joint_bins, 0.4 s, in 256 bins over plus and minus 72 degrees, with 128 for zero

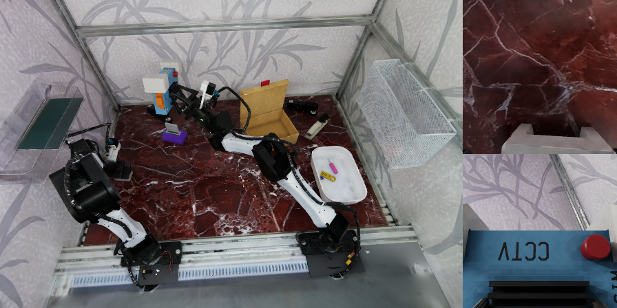R joints 43 154 122 75 -15 38, 456 191 319, 34 67 66, 94 -16 -31, 64. L joints 35 96 52 -21 13 38, 327 473 43, 48 3 -88, -10 -99 -9, 89. Camera -199 32 872, 57 -2 -82, -6 -100 -2

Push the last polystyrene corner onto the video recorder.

128 128 128 128 128 128 61 128 128 128 127 128 129 244
